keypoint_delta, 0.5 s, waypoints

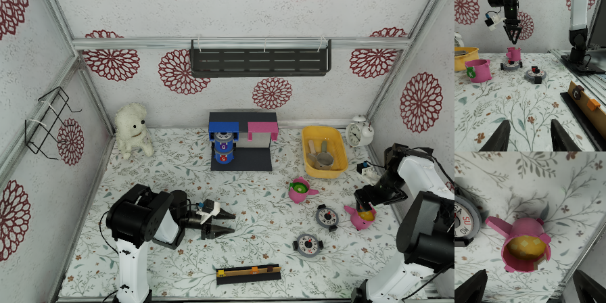R 475 792 432, 3 100 1, 96 -3 27, 94. L 11 811 375, 99 7 -8, -8 -1 -100, 41. Camera 897, 0 77 64, 100 0 0

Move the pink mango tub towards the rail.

R499507498493499493499503503 L500500500500500496500500505
